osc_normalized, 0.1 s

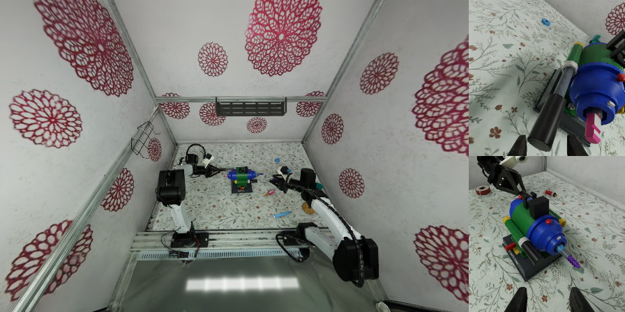R 268 -168 191, 53 77 -36, 82 -57 0, 35. L 391 169 106, 21 -91 -35, -80 -37 48, 34. Camera -137 65 878, 65 -1 -76, -2 -100 0

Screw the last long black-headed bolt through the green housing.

[0.000, 0.000, 0.000, 0.000, 0.000, 0.000, 0.24, 0.001, 0.002, 0.002, -0.086, 0.145, 0.044, 0.26]
